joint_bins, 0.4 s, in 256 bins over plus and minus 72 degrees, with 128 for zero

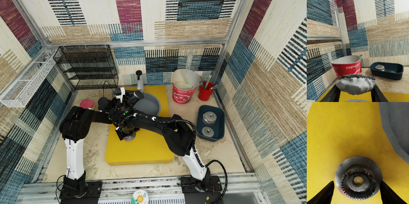R joints 58 119 100 -55 7 25, 268 76 88, 23 15 -96, 51 -86 -1, 71. L joints -19 124 66 87 56 -14, 426 9 239, 20 -94 27, -95 -25 -16, 45. Camera -147 -75 853, 64 -1 -77, -4 -100 -2

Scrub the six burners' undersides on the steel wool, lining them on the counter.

129 125 133 119 128 129 197 128 128 128 128 128 128 112
